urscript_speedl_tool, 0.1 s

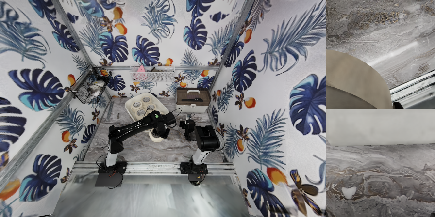R 220 847 541, 7 47 88, 100 0 -8, 93. L -3 705 327, 13 99 5, 90 -10 -42, 23. Camera 891, 0 77 64, 100 0 0

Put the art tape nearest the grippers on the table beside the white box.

speedl(in_tool([0.000, 0.000, 0.000, 0.00, 0.00, 0.00]), a=5) # right
rq_move(0) # right
speedl(in_tool([-0.013, 0.005, 0.130, 0.23, -0.25, 0.01]), a=5) # left
rq_move(255) # left
